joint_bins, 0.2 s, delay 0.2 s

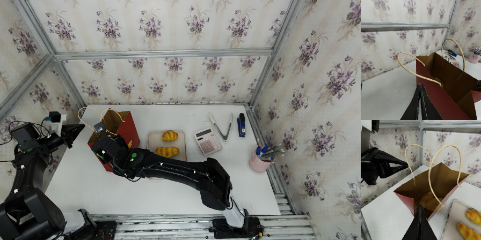R joints 69 118 107 -17 31 15, 271 219 276, 74 56 -37, 60 -80 0, 0. L joints 33 74 54 -11 70 27, 344 341 285, 77 -62 -17, -63 -78 2, 0. Camera -136 -67 862, 66 -1 -75, -2 -100 0

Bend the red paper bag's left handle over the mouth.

128 128 128 128 128 128 1 123 123 131 124 125 124 0
